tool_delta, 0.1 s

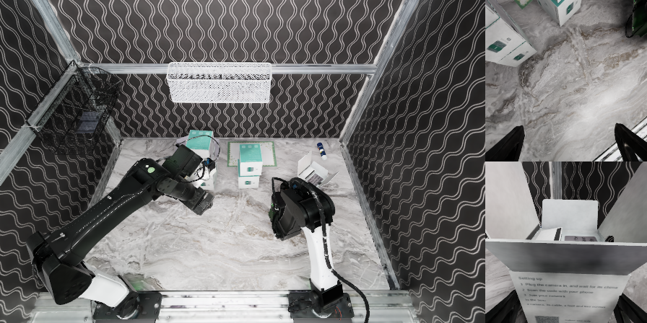R 258 835 534, 70 6 71, 71 -2 -70, 91. L -134 661 390, 26 91 32, 78 0 -63, 92. Camera 895, 1 78 63, 100 -1 0

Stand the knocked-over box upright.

R497504471499499500501 L500500500500500500501
